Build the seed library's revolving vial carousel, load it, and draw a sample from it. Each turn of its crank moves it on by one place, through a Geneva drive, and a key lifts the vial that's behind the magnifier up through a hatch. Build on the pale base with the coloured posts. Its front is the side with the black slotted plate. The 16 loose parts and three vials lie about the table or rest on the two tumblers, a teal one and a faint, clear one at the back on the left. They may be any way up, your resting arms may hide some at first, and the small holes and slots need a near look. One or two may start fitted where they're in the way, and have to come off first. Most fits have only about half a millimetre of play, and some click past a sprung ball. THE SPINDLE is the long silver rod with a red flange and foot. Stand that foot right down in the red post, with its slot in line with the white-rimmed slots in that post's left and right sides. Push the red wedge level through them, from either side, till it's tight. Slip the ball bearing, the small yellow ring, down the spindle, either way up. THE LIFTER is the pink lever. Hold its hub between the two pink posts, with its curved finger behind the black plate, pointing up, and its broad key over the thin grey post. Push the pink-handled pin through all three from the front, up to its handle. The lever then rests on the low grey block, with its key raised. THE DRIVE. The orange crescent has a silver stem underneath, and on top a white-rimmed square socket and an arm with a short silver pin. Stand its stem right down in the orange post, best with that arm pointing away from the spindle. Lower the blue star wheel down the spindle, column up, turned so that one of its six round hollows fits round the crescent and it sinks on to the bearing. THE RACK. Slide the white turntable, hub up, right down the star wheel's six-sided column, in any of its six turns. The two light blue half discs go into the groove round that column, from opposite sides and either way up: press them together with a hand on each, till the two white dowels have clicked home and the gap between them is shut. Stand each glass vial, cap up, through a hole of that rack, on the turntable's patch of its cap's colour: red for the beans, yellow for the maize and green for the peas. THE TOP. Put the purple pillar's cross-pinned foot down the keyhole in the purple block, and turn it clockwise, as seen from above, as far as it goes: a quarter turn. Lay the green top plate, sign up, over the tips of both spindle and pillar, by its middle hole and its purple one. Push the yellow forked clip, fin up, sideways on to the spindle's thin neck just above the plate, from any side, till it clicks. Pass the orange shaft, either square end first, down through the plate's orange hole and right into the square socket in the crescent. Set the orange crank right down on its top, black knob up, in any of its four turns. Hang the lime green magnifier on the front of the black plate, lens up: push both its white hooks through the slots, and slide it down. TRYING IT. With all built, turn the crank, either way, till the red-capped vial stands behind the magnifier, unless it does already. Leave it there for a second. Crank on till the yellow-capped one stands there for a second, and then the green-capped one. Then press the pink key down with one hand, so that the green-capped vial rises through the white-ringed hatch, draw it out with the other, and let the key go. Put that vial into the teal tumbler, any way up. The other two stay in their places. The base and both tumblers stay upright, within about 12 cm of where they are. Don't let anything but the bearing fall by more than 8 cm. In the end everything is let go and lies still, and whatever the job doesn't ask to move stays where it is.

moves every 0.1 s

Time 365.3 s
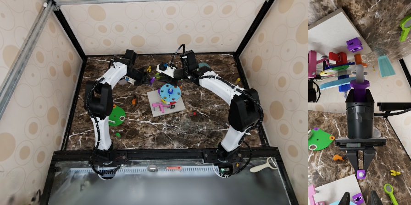C562 R502679383418552523515480597030 L493698393569573507514478597014

L501503499
L500504499
L499504500
L499504500
R493505503499500498500 L499504500
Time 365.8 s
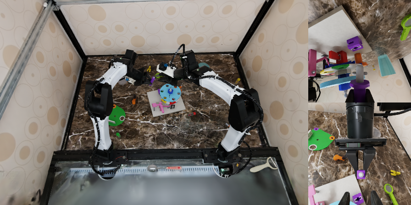C562 R502679384418552523515480597030 L493698393569572506513479597014

R486508505 L499504500
R484511507499501497500 L499503500
R485513504499501497500 L500503500
R488509504 L500503500
